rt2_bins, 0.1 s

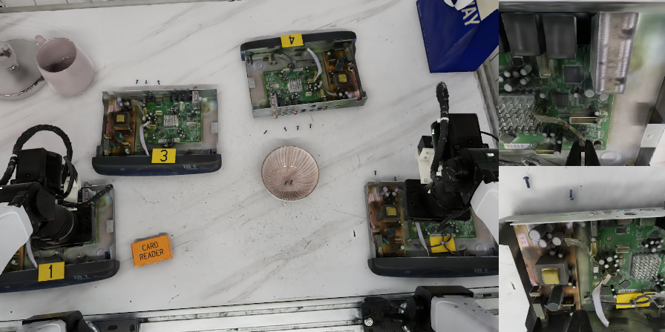R 184 -315 81, 0 0 -100, -13 -99 0, 0. L 191 313 30, -1 0 -100, 6 -100 0, 4. Camera 39 -1 833, 32 -2 -95, -7 -100 0

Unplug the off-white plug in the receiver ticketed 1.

0 128 126 126 128 129 128 255 128 128 128 128 128 128 255
